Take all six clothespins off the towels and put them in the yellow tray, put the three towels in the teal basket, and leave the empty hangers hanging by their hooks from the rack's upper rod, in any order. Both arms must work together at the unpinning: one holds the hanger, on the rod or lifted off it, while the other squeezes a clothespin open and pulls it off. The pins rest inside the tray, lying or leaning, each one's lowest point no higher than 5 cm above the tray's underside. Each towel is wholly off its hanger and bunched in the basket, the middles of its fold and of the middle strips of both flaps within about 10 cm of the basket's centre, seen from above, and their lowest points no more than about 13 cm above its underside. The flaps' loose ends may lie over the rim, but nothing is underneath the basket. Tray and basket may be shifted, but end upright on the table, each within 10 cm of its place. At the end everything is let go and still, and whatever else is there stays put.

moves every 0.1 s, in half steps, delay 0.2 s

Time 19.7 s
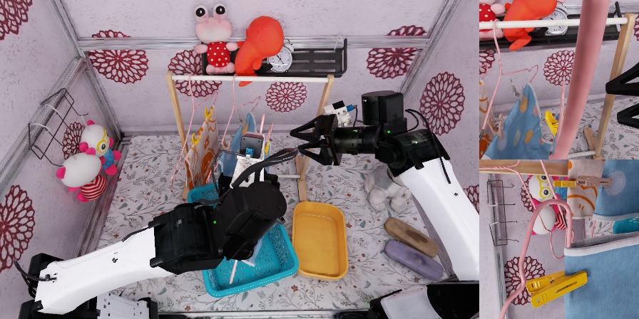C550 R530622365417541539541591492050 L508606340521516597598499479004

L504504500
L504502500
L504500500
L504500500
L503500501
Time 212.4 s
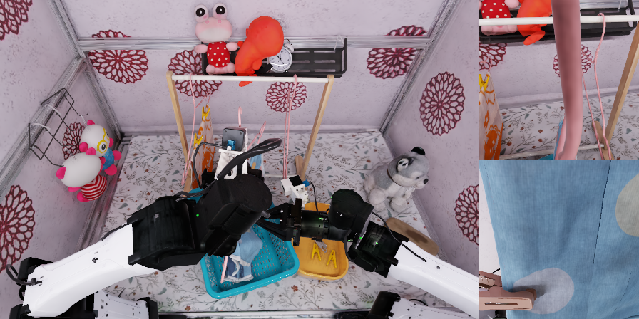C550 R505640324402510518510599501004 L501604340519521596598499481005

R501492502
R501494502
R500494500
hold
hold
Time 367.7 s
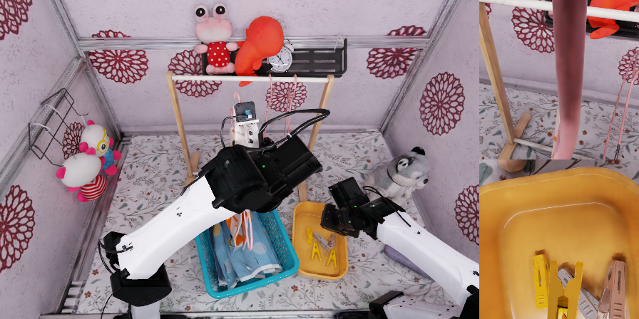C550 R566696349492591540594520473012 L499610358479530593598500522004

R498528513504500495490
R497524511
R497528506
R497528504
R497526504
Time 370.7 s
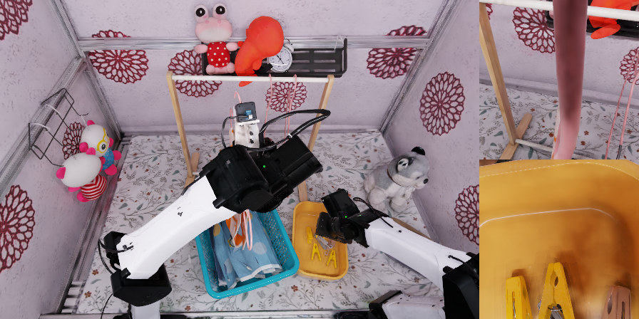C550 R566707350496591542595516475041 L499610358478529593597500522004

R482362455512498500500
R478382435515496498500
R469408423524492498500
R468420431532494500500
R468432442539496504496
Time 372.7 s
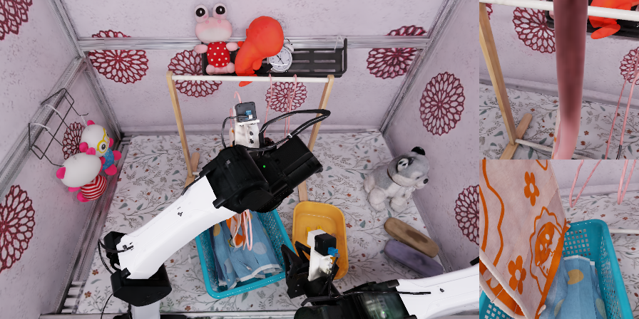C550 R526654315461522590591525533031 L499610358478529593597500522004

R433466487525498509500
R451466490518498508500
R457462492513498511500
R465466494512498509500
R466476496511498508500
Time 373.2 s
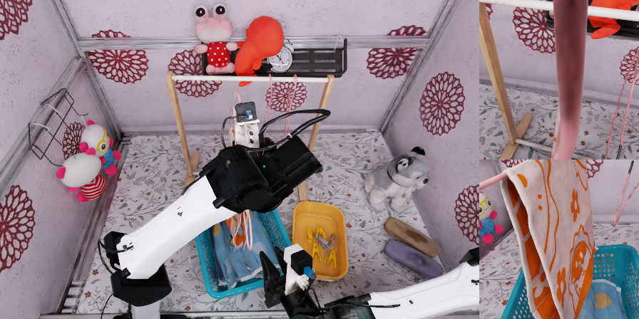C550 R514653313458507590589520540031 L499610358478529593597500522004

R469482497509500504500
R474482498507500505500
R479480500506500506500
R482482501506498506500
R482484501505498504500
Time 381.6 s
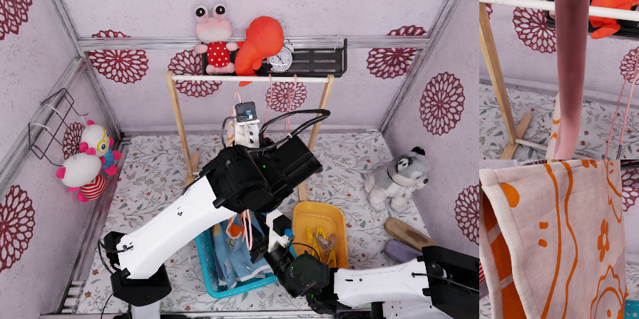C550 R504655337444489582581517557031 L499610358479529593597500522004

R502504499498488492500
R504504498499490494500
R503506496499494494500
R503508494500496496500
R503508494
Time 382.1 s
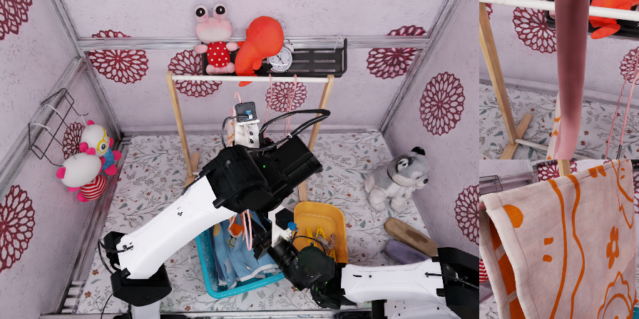C550 R504653338439490579577516562031 L499610358479529593597500522004

R504506495
R504506495
R504506495
R505506497
R504508498
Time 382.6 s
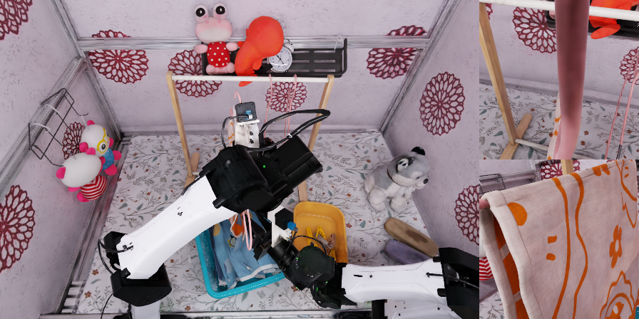C550 R504653337438490578577516562031 L499610358479529593597500522004

R502506499
hold
hold
hold
hold
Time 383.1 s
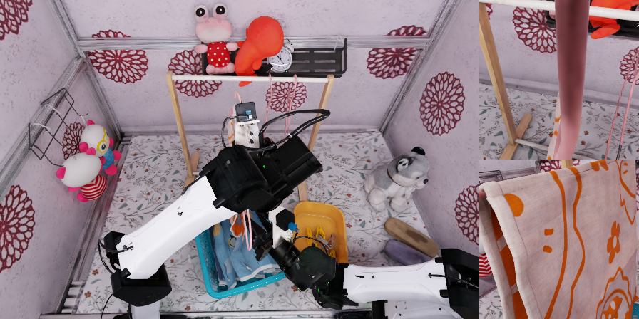C550 R505654337438491578577515563031 L499610358479529593597500522004

R498500496500506500500
R497500495500512500500
R497500495500518500500
R494500494500522500500
R496498505501520502500
R500494512501516506500
R501494518501510506500
R498496517502508508500
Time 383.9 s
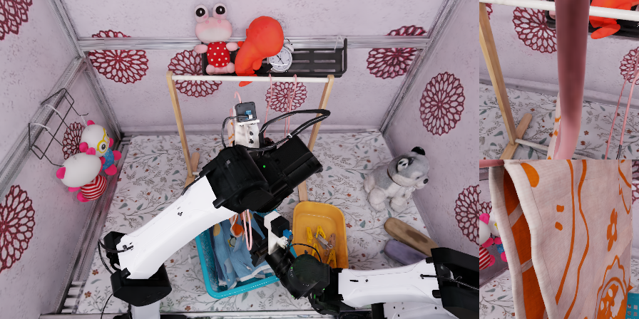C550 R504657335443494582581513558031 L499610358479529593597500522004

R498502517503506505500
R497506520503504505500
R500508521503504505500
R502510520
R500514516
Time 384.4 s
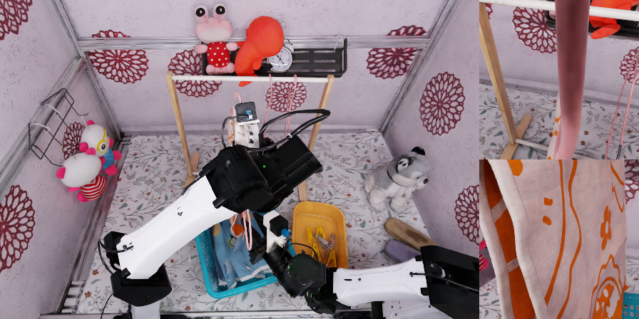C550 R504659337445492583582514555031 L499610358479529593597500522004

R498516517
R499512514
R499514514
R499514514
R499514514
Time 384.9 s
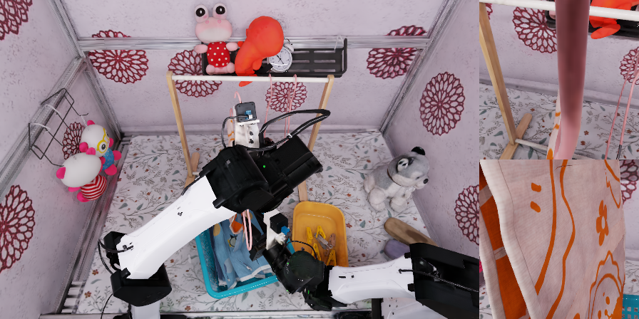C550 R504661340446491584582515555031 L499610358479529593597500522004

R500512512
R499506507
R498504505
R498506505
R500504504
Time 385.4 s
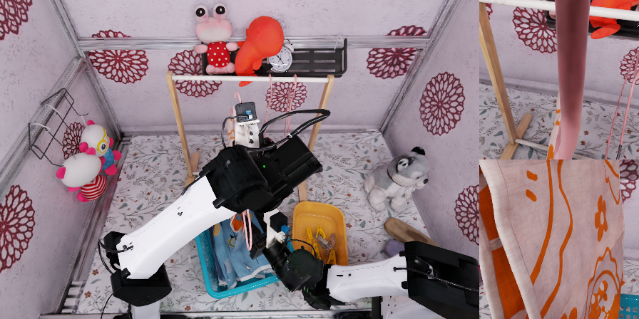C550 R504662341446491584582515555031 L499610358479529593597500522004

R499502503
hold
hold
hold
hold
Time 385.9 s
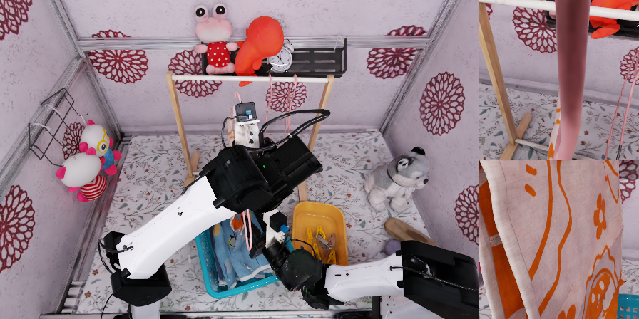C550 R504662342446491584582515555031 L499610358479529593597500522004

hold
R499492494
R499484489
R496474489
R495462491
R492450490
R492446490
R495462491
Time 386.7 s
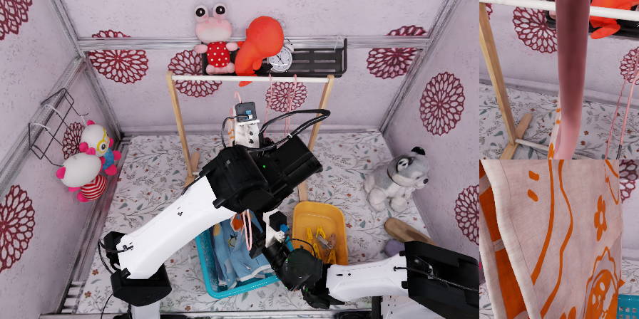C550 R504661342446491584582515555031 L499610358479529593597500522004

R496478493
R499488494
R499488494
R499484494
R499482494
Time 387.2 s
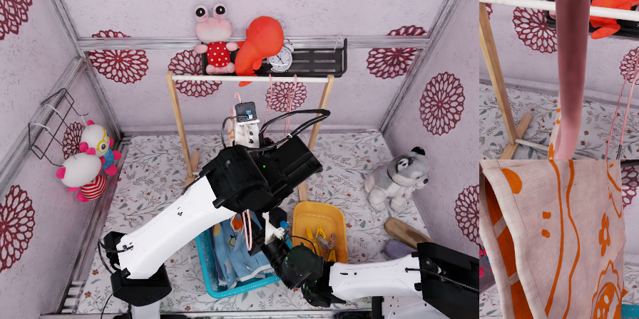C550 R503657341446491584582515555031 L499610358479529593597500522004

R499482494
R500486496
R499494498
hold
hold
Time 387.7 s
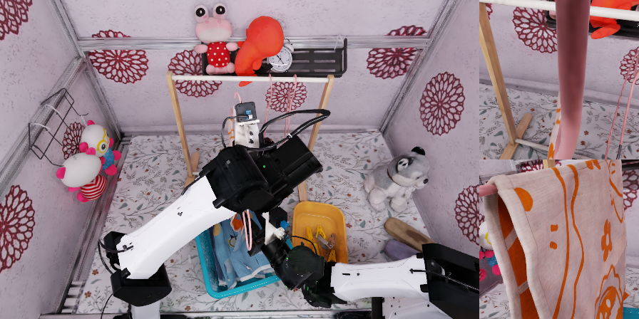C550 R503655340446491584582515555031 L499610358479529593597500522004

hold
R500506504
R499510510
R498516513
R498522513
R497526515
R500528516
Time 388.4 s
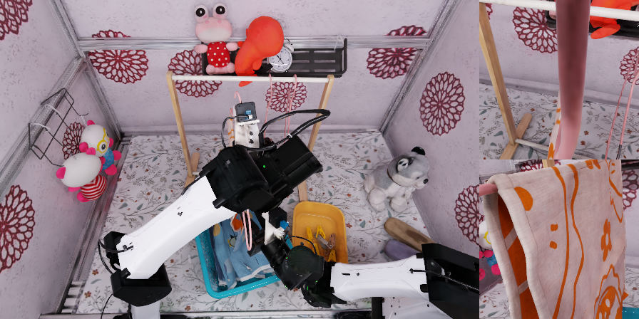C550 R503655341446491584583515554031 L499610358479529593597500522004

R500528516
R501528513
R501528511
R501530511
R501532511
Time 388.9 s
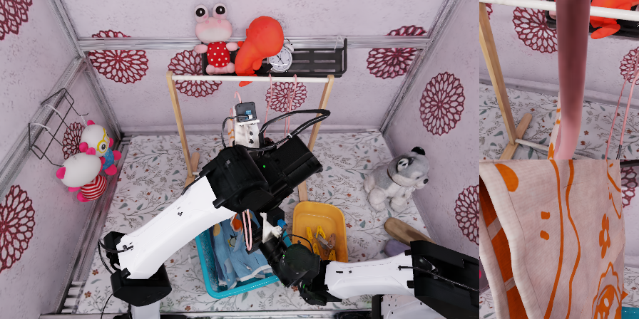C550 R502657343447490584583515554031 L499610358479529593597500522004

R503532510
R504526507
R504520507
R503518505
R503520505
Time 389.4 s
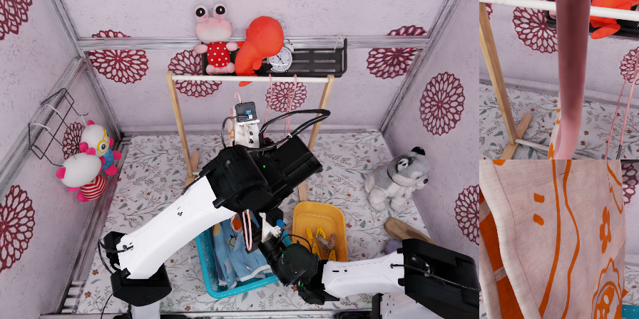C550 R502659344447490584583515554031 L499610358479529593597500522004

R503520505
R505518504
R503510501
R500504500
hold
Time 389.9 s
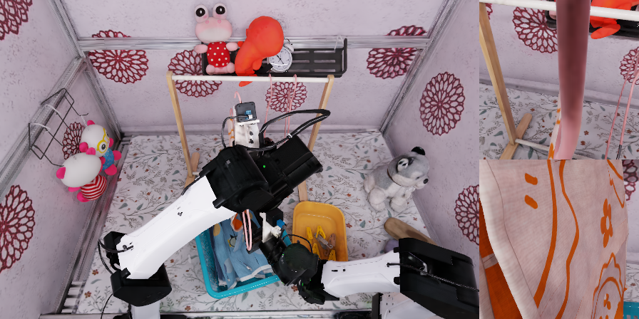C550 R503661345446491584583514554031 L499610358479529593597500522004

hold
hold
hold
hold
R501500506498510501500
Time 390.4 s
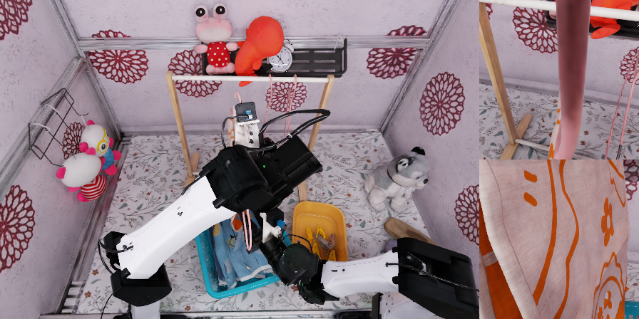C550 R502662344446491584582515555031 L499610358479529593597500522004

R502498512500520504500
R500494516500526509500
R501482518501532513500
R500470512501532518495
R501466506499532519495
R500472504497534520492
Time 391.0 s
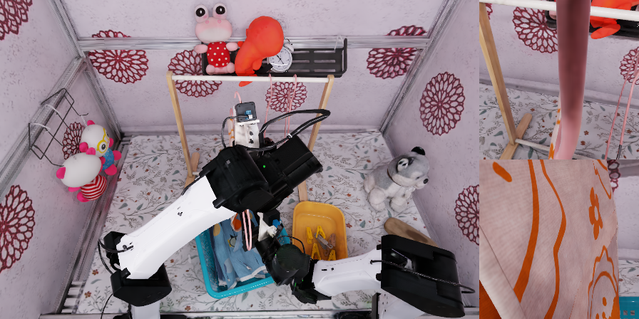C550 R502664347456491589588516545030 L499610358479529593597500522004

R500476500495534519494
R496480497492534518492
R498482496490534519494
R501486497492526514481
R503498496494518506483
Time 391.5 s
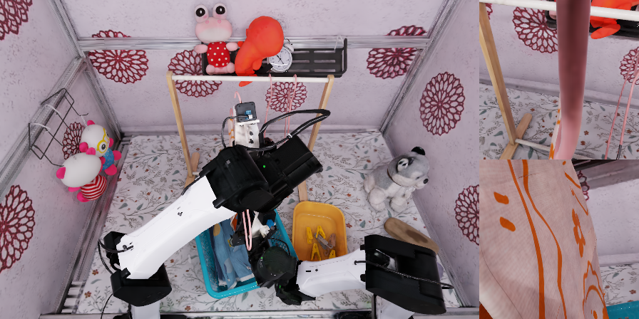C550 R501660348474488596592528528018 L499610358479529593597500522004

R502504495495508498494
R493502492496502497495
R492500493498502496495
R492498493498500496495
R493496495
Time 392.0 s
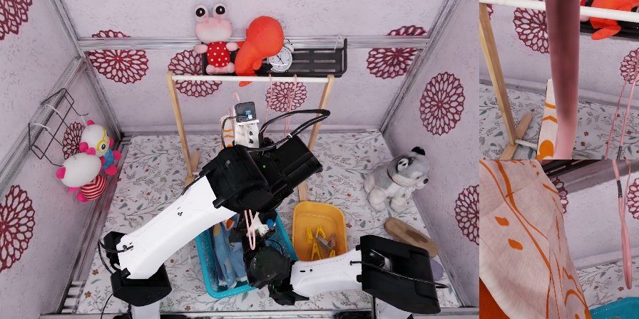C550 R503659349484490598592533519005 L499610358478529593597500523004

R494498497
R496498497
hold
hold
hold
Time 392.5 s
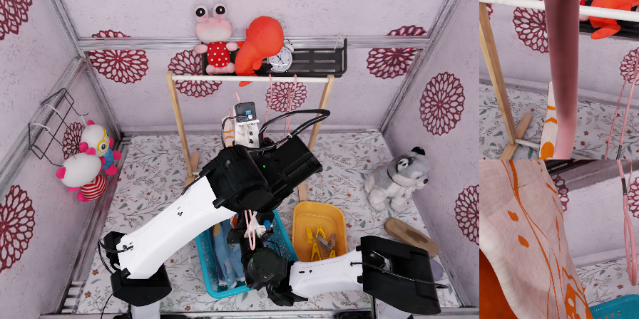C550 R501659348484491598593532518005 L499610358478529593597500523004

hold
R501496502
R501496502
R501496502
hold
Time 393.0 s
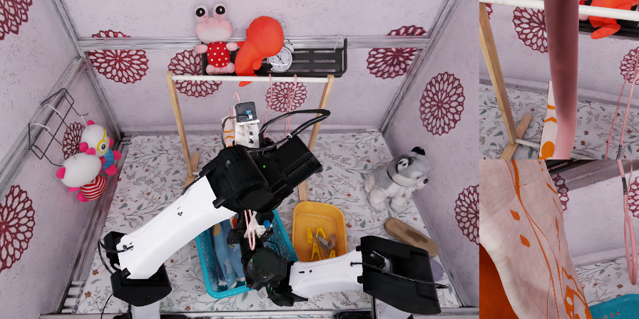C550 R501659348484491598593531518005 L499610358479529593597500522004

hold
hold
hold
hold
hold
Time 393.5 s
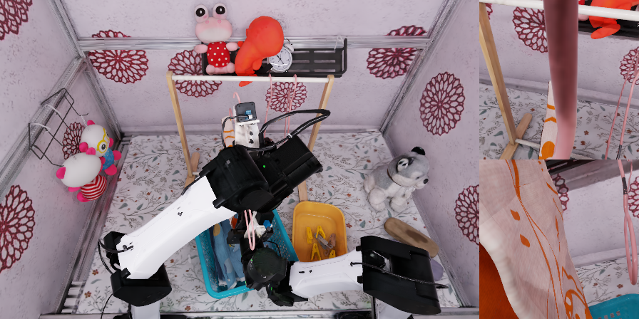C550 R501659348484491598593532518005 L499610358479529593597500522004

R506498483497498495496 L483486494504500500497
R512500468493498488496 L466470484509500500497
R519504455488496482496 L449456478513500499497
R522516449485496476496 L443440475520500498497
R526530451483498468496 L442438477521498500497
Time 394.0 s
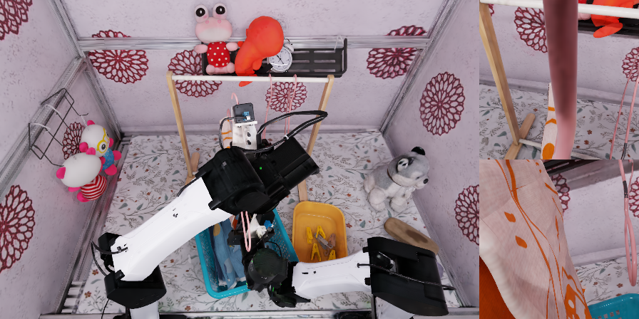C550 R502657345482492598593531519005 L496609357479529593598502522004

R527548453483500461496 L444436481523496501497
R530554456483502457496 L446436482523494501497
R533552457483502457496 L444436481523494501497
R535540456485502460496 L444436478523496501497
R538536456486504462496 L444436478523496501497
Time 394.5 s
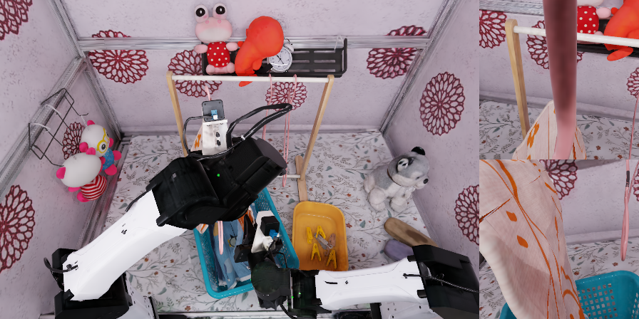C550 R504657335475504597595523523005 L485600352481521596598500520004

R542548461487502459496 L444434478524494498497
R544556464487502459496 L449436478522496499497
R546578479488500458496 L450438480522496499497
R540590489487496459495 L447436479522494499497
R537610500487494459495 L442426477524494494497
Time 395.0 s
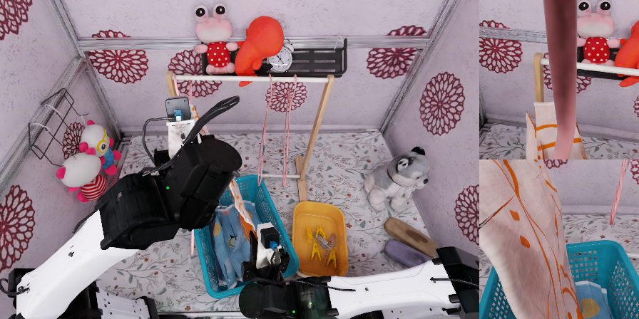C550 R507660326474517595596511525005 L474591347482511598598501518004

R531620503485490460495 L436420476525492491497
R523592504488492470495 L456442483518494492497
R516580505488492475495 L483466494511496494497
R512564505493494479495 L509488504
R515566506496494480496 L518498508
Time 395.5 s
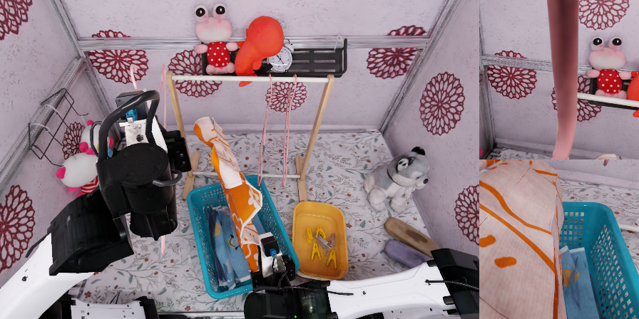C550 R512674325473529592596498529005 L462580342480499598598497520004

R510550506498496485496 L521502509
R508544507499498487496 L518500508
R507538508499498487496 L515500506
R509542509501498486496 L511500503
R511542508501498486496 L505500502
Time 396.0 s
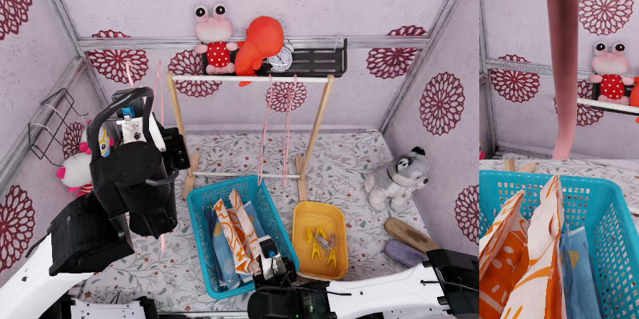C550 R513682325471535589594494533005 L463579342479498598598497521004

R511542508501498486496
R510542506500498484496
R513546507499498482496
R513542507500500484496
R512536505498500485496
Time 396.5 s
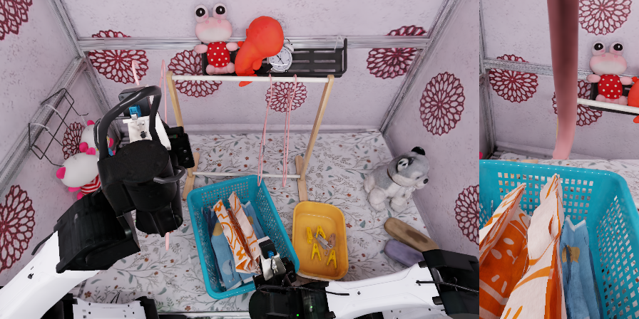C550 R513685325470537588594493535005 L464579343479498598598497521004

R514534504500500484496
R515532506500500484496
R516532505501500486496
R516530505501500486496
R516530505500500484496
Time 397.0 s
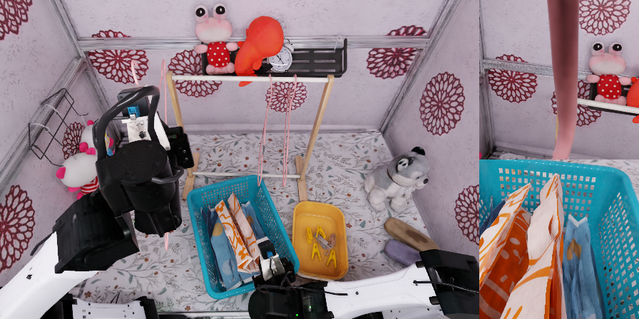C550 R513686325470537588593493535005 L464579343479498598598497521004

R514526504500500484496
R513524502498500485496
R512522500498500488496
R512518500497500490496
R511518499497500490496
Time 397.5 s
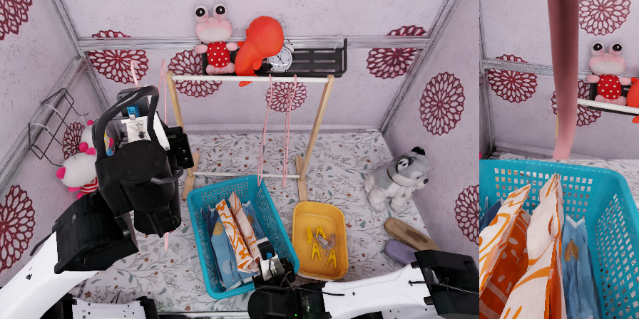C550 R513687326471536589594490534005 L464579343479498598598497521004

R511516499497498490496
R509514500496498493496
R504510500
R499504498
R490498494
